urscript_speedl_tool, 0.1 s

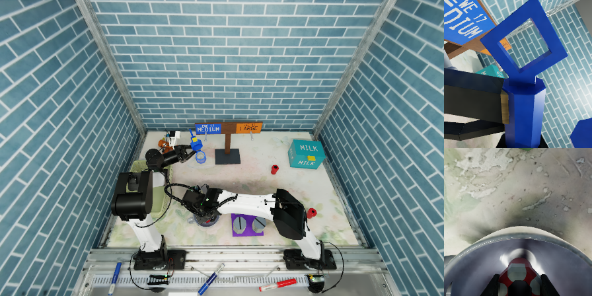R -68 818 301, -14 96 23, 86 1 50, 36. L -111 632 528, 92 -12 38, 7 -89 -45, 23. Camera 883, 1 77 64, 100 -1 0

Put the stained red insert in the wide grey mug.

speedl(in_tool([0.000, 0.000, 0.000, -0.03, -0.07, -0.01]), a=5) # right
rq_move(121) # right
speedl(in_tool([0.001, 0.003, 0.000, -0.01, 0.00, 0.03]), a=5) # left
rq_move(255) # left
